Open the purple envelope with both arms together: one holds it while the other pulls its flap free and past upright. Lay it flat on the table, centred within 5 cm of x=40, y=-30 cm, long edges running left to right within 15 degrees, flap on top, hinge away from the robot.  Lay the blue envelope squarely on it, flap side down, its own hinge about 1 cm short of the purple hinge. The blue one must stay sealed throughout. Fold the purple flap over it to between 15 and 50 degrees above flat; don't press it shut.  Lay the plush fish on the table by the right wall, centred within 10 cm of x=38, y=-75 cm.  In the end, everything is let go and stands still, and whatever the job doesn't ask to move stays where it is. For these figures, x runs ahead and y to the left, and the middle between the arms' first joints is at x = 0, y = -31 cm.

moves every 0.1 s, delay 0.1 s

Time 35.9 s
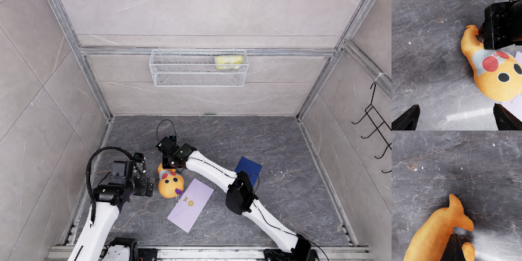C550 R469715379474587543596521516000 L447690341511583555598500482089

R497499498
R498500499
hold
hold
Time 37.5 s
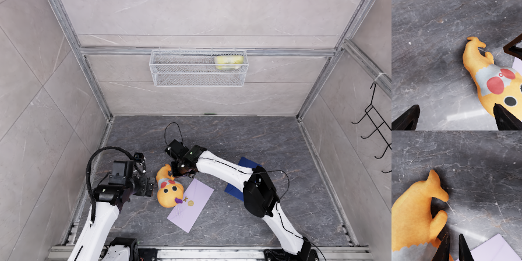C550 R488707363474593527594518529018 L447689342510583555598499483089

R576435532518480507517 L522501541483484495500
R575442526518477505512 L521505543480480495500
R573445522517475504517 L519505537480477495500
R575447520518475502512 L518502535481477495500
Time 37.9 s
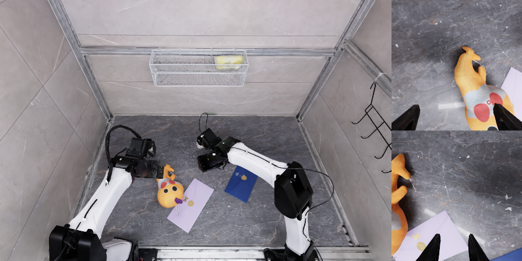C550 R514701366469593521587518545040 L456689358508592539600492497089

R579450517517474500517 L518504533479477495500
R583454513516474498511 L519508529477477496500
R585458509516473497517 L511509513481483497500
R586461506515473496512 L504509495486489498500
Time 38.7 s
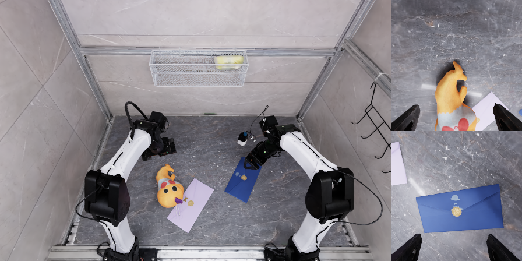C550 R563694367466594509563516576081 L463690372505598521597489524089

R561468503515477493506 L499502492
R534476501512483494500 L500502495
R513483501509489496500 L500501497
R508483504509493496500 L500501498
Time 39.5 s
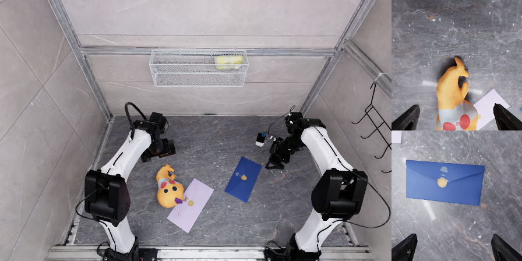C550 R580689366467594508543508590089 L463691370505598518597490524089

R507487505507501497500
R506491504505502498500
R505497503502502499500
R503501501
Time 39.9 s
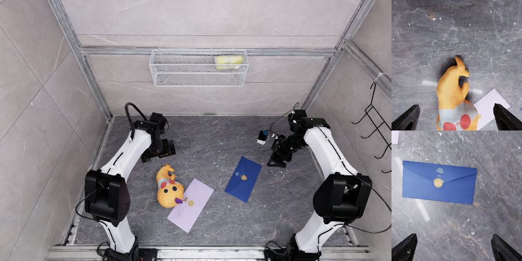C550 R581685367468594514543501590089 L463691370505598518597491524089

R501502500
R500502500
R500502500
R499502500
hold
R499502500
R499502500
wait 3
L500509491500499500500
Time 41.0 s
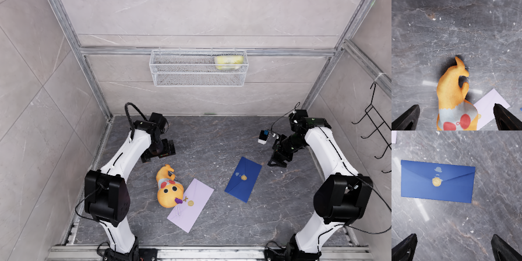C550 R581685367469594514544501590089 L463691370505598518597490524089

L500517482499498500500
L500523474
L502523476499497499500
L503524482500497499500
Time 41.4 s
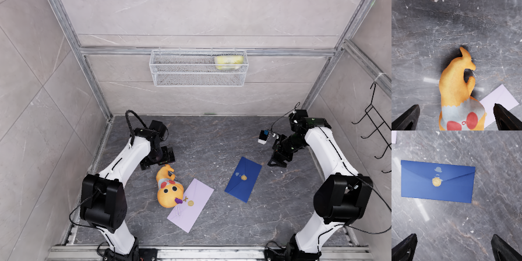C550 R581685367469594514544501590089 L462698361505599515597492524089

L503525487501496499500
L504526494501497499500
L504526498502497499500
L504524505503497499500
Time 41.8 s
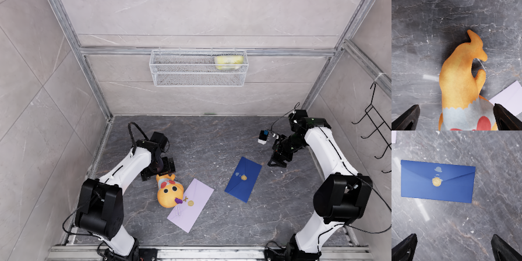C550 R581685367469594514544501590089 L462706355505599513596492526089

L503522508503497499500
L503519509502498499500
L502514508
L502516506
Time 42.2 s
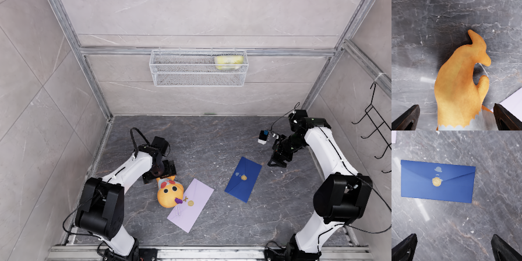C550 R581685367469594514544501590089 L463710357506598517596490526089

L501518504
L501519503
L500519502497498501500
L501518502
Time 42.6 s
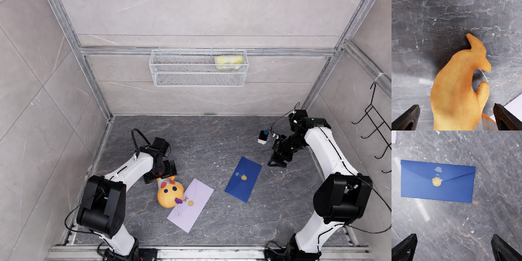C550 R581685367469594514544501590089 L463713357506598517596490526089

L501518502
L500517501
L499515499497499501493
L499512499497499501493
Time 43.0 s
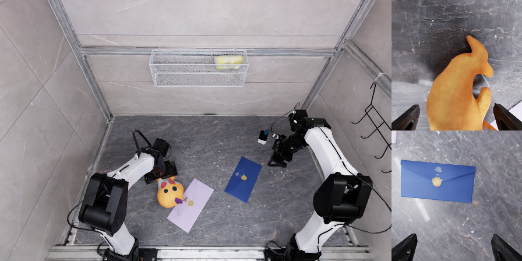C550 R581685367469594514544501590089 L464715358506598518596489526087

L499510498497499501486
L499510498497499501486
L499510498497499501486
L499510497497499501486
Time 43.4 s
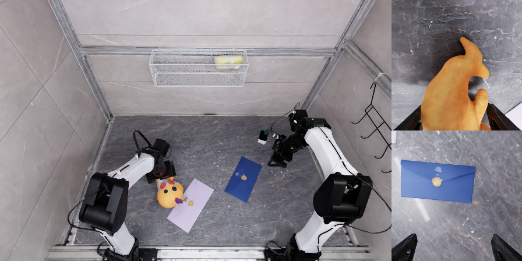C550 R581685367469594514544501590089 L464716359506598518596489526070

L499508497497499501486
L499507497497499501486
L498506497497499501493
L498506497497499501493
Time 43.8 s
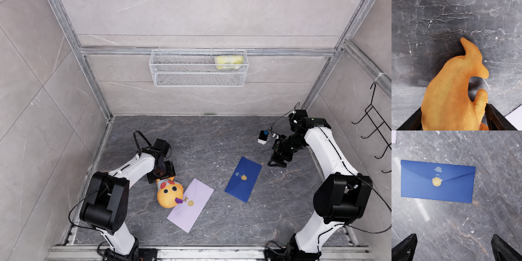C550 R581685367469594514544501590089 L464716359506598518596489527069

L499506497497499501493
L499506496
L499506496
L498506496
L498506496
L498506496
L499506496
L499506496
L499506496
L498506496
L498506496
L499506496
L499506496
L498486496
L498467495
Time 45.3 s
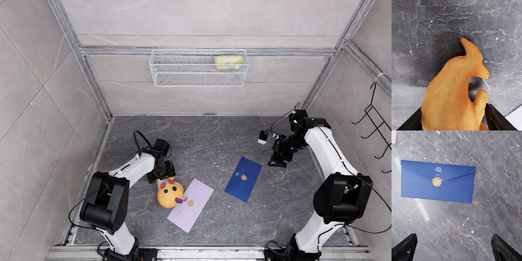C550 R581685367469594514544501590089 L464716359506598517595489528069

L501451498499504501490
L505440501501507500490
L514445506503517500490
L522452509504526500490
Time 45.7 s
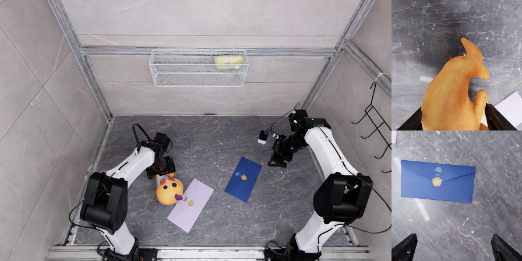C550 R581685367469594514544501590089 L465705361506599515597491524068

L531467513504538500490
L538480518503546501490
L542490522503551501490
L545491524505555501490
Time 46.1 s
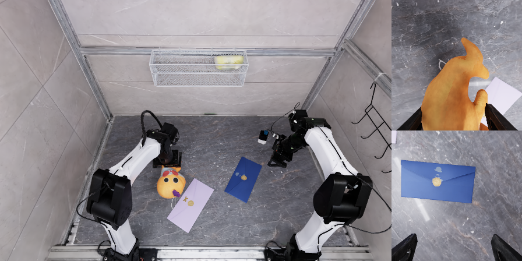C550 R581685367469594514544501590089 L476701366509599513599492486068

L546487526508556499490
L547484527509557498490
L547484527510557498490
L547485526510558498490
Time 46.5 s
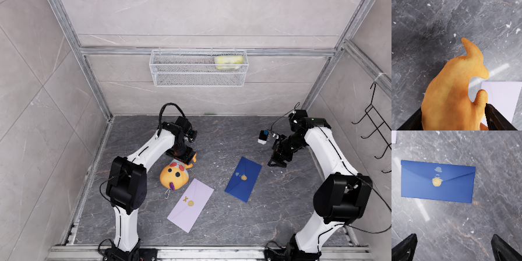C550 R581685367469594514544501590089 L488701374515598512582494444068

L546486523509557497490
L545487522509556497490
L539494517507551498490
L534501511504546499490
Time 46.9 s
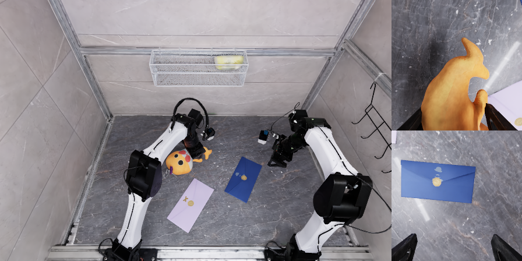C550 R581685367469594514544501590089 L504702386523597510538501407068

L521518502498533501490
L511533495493523503490
L502532489492513503490
L501523491495508500490
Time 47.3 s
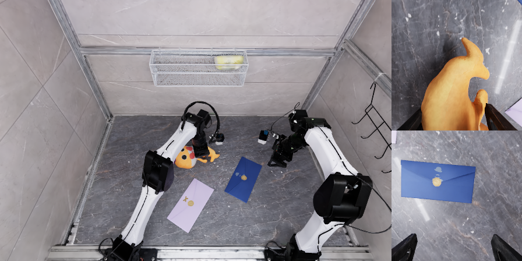C550 R581685367469594514544501590089 L510715388520598500513497401068

L502504496499505498490
L502499497500504497490
L502498497500504498490
L502498497499504498490
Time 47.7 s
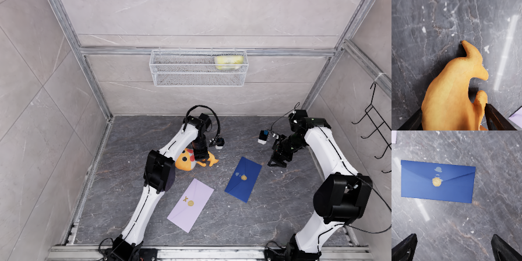C550 R581685367469594514544501590089 L510716387521598499511497401068

L501498497499504499490
L501498497499503499490
L501498498500503499490
L501498499
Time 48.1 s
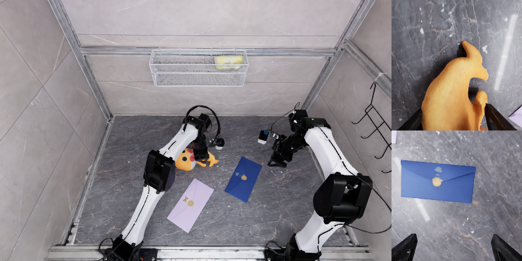C550 R581685367469594514544501590089 L510716387522598498509496400067

L501498499
hold
hold
hold
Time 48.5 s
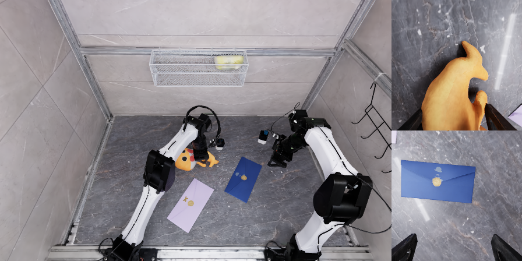C550 R581685367469594514544501590089 L510716386522598498508496400067

L500499500500499499523
L500499500500499500523
L500498500500499500516
L501495502
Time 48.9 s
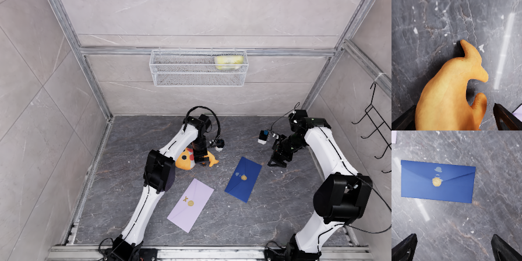C550 R581685367469594514544502590089 L510717386522598497508495400089

L501495502
L501495502
L501495502
L501496502
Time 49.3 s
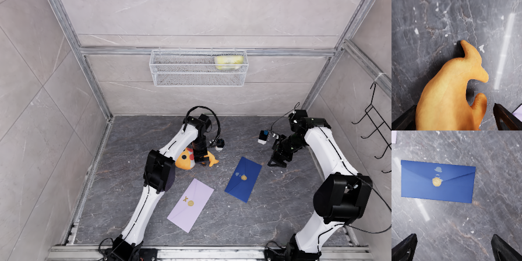C550 R581685367469594514544502590089 L511716386522598498507496400089

L499475501504500497500
L497453500508500495500
L495432500512499492500
L495413501515499490500
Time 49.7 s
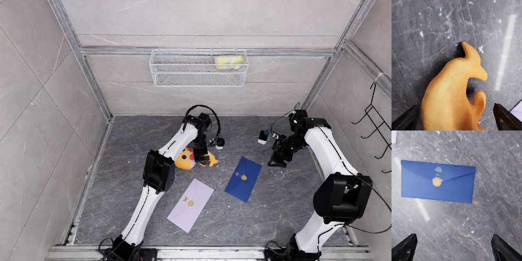C550 R581685367469594514544502590089 L510712386523597499507498400089

R481501506501495501500 L485419496516493489500
R461503511502491502500 L474438488513487490500
R445504517503487504500 L457467475508476491500
R437500521505487505500 L451482475509469489500
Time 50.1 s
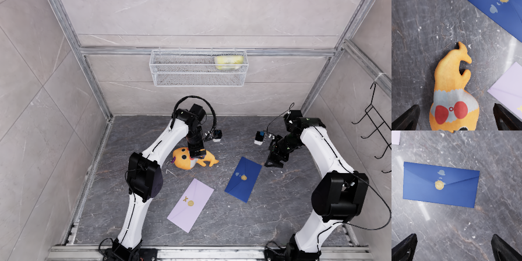C550 R573688368467594509536504593089 L503691378530595511516507402089

R439496524507488506500 L447490476510463489500
R441495524507489506500 L447489481512461489500
R440495523507488506500 L448487484514459489500
R439497523506488506500 L446489482513459489500
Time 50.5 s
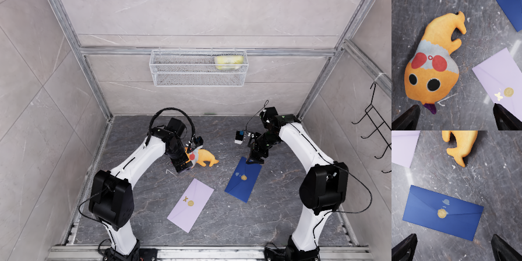C550 R553689374461592508521501598089 L484691364530592524550507413089

R439497522505488507500 L444491479512459490500
R439497522505488507500 L442492477511459490500
R439497520505488507500 L442494475510459490500
R439497518505487506500 L440496473508459491500
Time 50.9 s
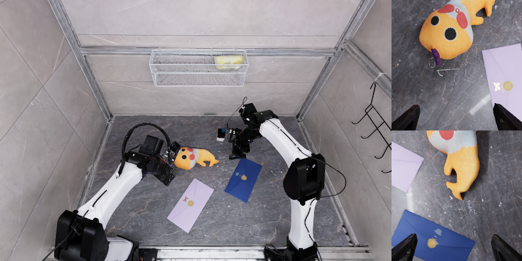C550 R536691381456589506509498600089 L469690353526588539576506436089

R439498516504486506500 L440498471507459491500
R440499515503486505500 L439499469506459492500
R461499507501490504500 L458502478504471495500
R483500497499494501500 L477503488502483497500
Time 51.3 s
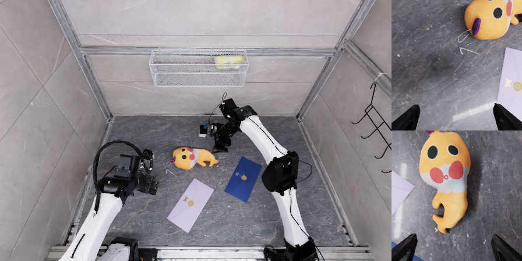C550 R513691391448585506494489599089 L448688342513583555597501475089

R501499489496498499500 L492505498500492499500
R503495493 L494506501500495500500
R501493497 L494506501500496501500
R501493498 L494504501501497501500
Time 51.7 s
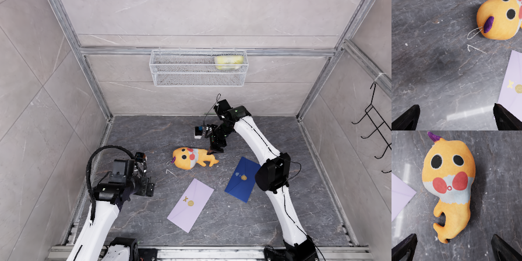C550 R513693387449586501492494599089 L448689341513583554598499479089

R501493499 L495502502502498501500
R500493500 L496499503502498501500
R500493501 L498497504
R500493501 L499496504
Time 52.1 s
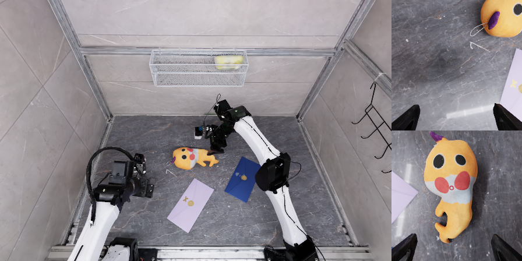C550 R513693387450586500492495600089 L447691340511584554598499481089

R500494501 L500497503
R500496501 L501498502
R500496501 L501498501
R500496501
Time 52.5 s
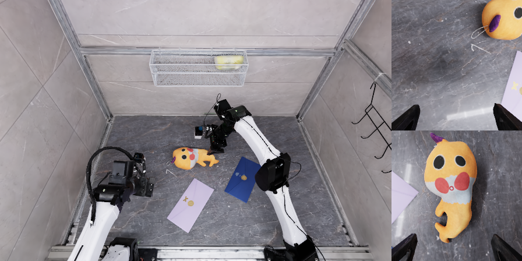C550 R513692387449586501492494599089 L446690341510583555598500482089

R500496501
R500496501
R500496501
R500496501
R500497501
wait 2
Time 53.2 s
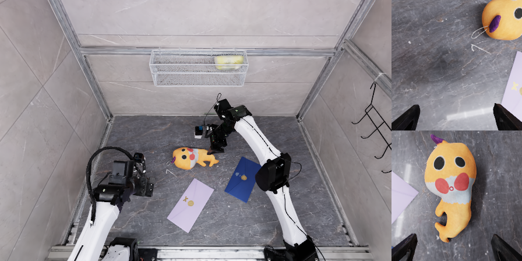C550 R513692387449586501492494599089 L446690341510583555598500482089

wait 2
R498513504499499499500
R496526506498499498500
R494540508497499497500
R493559507493498495500
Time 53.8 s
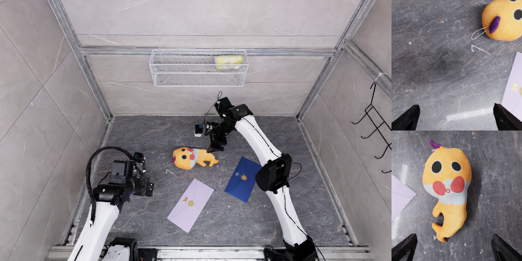C550 R512689389447585504491489599089 L446690341510583555598500482089

R491568505491498494500
R489569502491499494500
R492552498492499495500
R491542498494500496500
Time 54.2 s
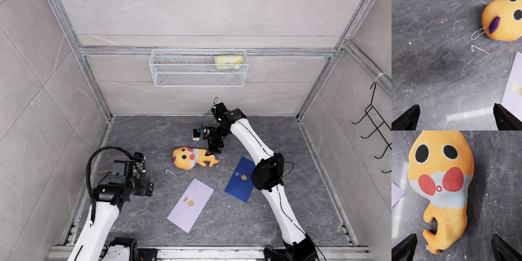C550 R511702391450586500491494599089 L446690341510583555598500482089

R488541497495499496500
R487544494493499495500
R489541493493500495500
R492540492493500495500
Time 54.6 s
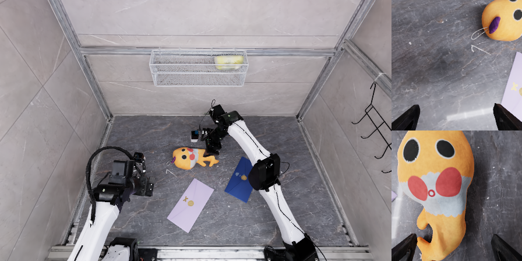C550 R507706393449586500489493599089 L446690341510583555598500482089

R496538490492501494500
R496538491492501494500
R495538492493501494500
R494540492493501494500
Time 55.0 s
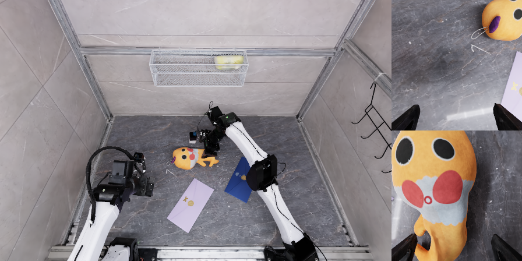C550 R506708392449586499490495599090 L446690341510583555598500482089

R494541491492500494500
R495538491493500494500
R497536492493501494493
R498536491493501494493
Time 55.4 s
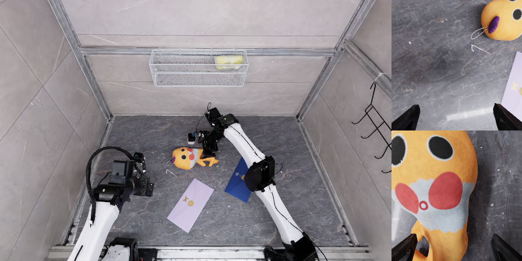C550 R505710392449586499490495599087 L446690341510583555598500482089

R499535491493500494486
R499535492493500494486
R499535492493500494486
R499535492493500494486
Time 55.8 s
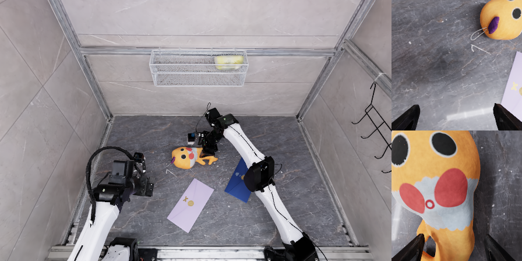C550 R505710392450586499490496599068 L446690341510583555598500482089

R500532492494500494486
R501529494495500495486
R502528496496500495486
R502527497497500495486
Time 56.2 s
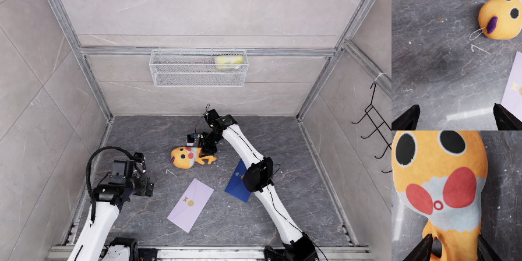C550 R504711391450586497490498599048 L446690341510583555598500482089

R503528497496500494486
R503529496496500494486
R504530495495500494486
R505530494494500493486
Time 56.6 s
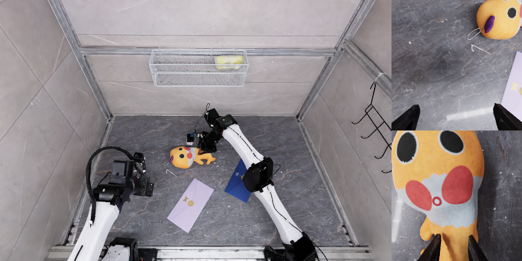C550 R504711392448586499490496599030 L446690341510583555598500482089

R505531493494500493486
R505530493494500493487
R505530493494500493489
R505530493494500493492
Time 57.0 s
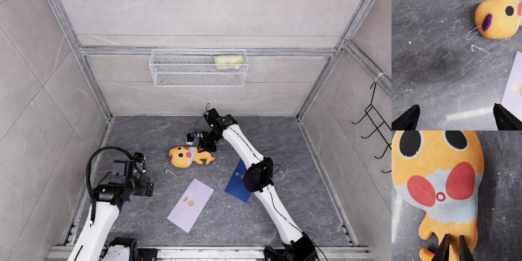C550 R503711392448586499490495599007 L446690341510583555598500482089

R505530492494500493494
R505530492493500493500
R505530492493500493500
R505529492494500493500
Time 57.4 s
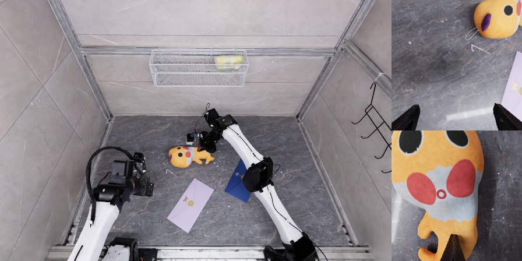C550 R503711392448586499490495599000 L446690341510583555598500482089

R505529492494500493500
R505529492493500493500
R505528491493500494500
R505528491493500494500
R505528491493500494500
R505529492493500493500
R505529492494500493500
R505529492494500493500
R505529492493500494500
R505528491493500494500
R505528491493500494500
R505529492494500493500
R505529492494500493500
R505529492493500493500
R500500500500500500500
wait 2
R501503499
R501503499
R501503499
R501503499
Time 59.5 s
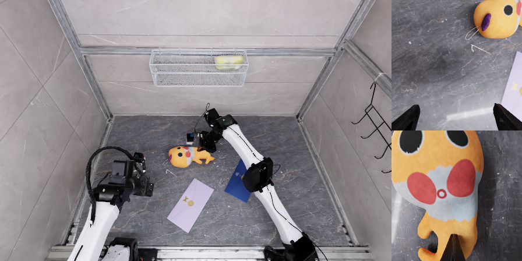C550 R503711392448586499490495599000 L446690341510583555598500482089

R501503500
R501502500
R501502500
R496496498496505502520
R492490496492510504520
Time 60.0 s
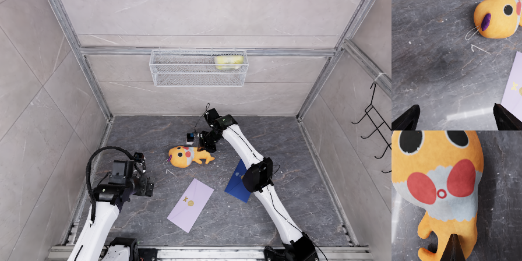C550 R503711392448586500491495599005 L446690341510583555598500482089

R492490496492509504540
R493491495494506504540
R493491494496502504540
R493489495498500504539
